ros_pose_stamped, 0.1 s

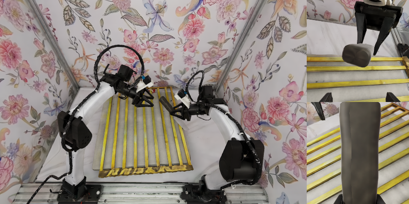R 332 -154 242, 22 86 -46, 91 -34 -21, 31. L 365 -36 287, -11 -88 -46, -98 2 21, 63. Camera -126 -41 842, 66 -1 -75, 0 -100 1
right_pose: {position: {x: 0.3324, y: -0.1538, z: 0.2422}, orientation: {x: -0.732, y: -0.439, z: -0.370, w: 0.368}}
right_gripper: {position: 0.0312}
left_pose: {position: {x: 0.3646, y: -0.0356, z: 0.2873}, orientation: {x: 0.637, y: -0.571, z: 0.293, w: 0.426}}
left_gripper: {position: 0.0629}

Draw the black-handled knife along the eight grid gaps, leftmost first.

right_pose: {position: {x: 0.3333, y: -0.1378, z: 0.2592}, orientation: {x: -0.683, y: -0.473, z: -0.393, w: 0.394}}
right_gripper: {position: 0.0000}
left_pose: {position: {x: 0.3593, y: -0.0354, z: 0.3026}, orientation: {x: 0.588, y: -0.588, z: 0.306, w: 0.464}}
left_gripper: {position: 0.0634}
